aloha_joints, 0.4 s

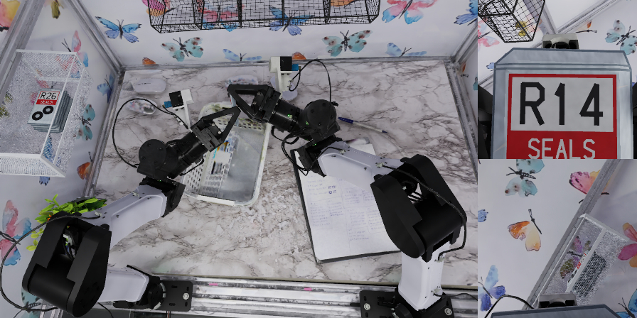R joints 34 118 73 67 -36 78, 401 84 316, 30 90 32, 49 14 -86, 75. L joints -19 88 36 67 32 -68, 363 86 294, 60 -77 21, -51 -17 84, 57. Camera 0 -5 854, 41 12 -90, 5 -99 -11
[-0.340, 1.531, 0.628, 1.162, 0.561, -1.183, 0.61, 0.599, 2.057, 1.270, 1.173, -0.622, 1.367, 0.80]

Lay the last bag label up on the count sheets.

[-0.321, 1.504, 0.616, 1.119, 0.603, -1.164, 0.49, 0.560, 2.023, 1.204, 1.201, -0.709, 1.351, 0.81]
